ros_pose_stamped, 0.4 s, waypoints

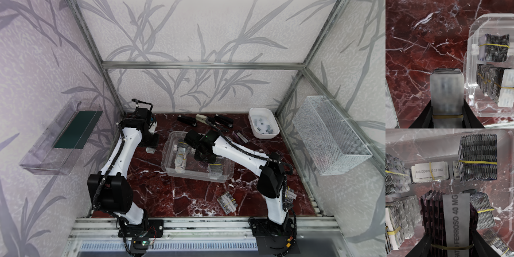R 296 0 132, 29 -7 -95, -26 -97 0, 45. L 343 274 187, 30 -4 -95, -14 -99 0, 36. Camera -120 76 883, 63 -1 -77, -1 -100 1
right_pose: {position: {x: 0.2956, y: 0.0004, z: 0.1318}, orientation: {x: 0.980, y: -0.129, z: 0.152, w: 0.018}}
right_gripper: {position: 0.0448}
left_pose: {position: {x: 0.3429, y: 0.2742, z: 0.1868}, orientation: {x: 0.986, y: -0.069, z: 0.151, w: 0.010}}
left_gripper: {position: 0.0364}

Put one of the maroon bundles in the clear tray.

right_pose: {position: {x: 0.3019, y: 0.0386, z: 0.0847}, orientation: {x: 0.984, y: -0.081, z: 0.156, w: 0.002}}
right_gripper: {position: 0.0000}
left_pose: {position: {x: 0.3431, y: 0.2742, z: 0.1869}, orientation: {x: 0.986, y: -0.069, z: 0.151, w: 0.010}}
left_gripper: {position: 0.0229}
